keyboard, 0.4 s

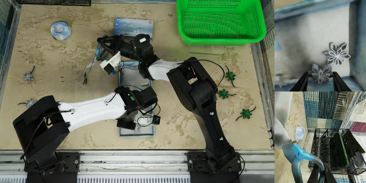R -134 741 450, -94 1 34, -3 -100 -6, 8. L -22 840 159, 0 100 -2, -19 -2 -98, 46. Camera 870, 1 95 31, 100 -1 0

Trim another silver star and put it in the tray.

R> x8 L> s1 x1
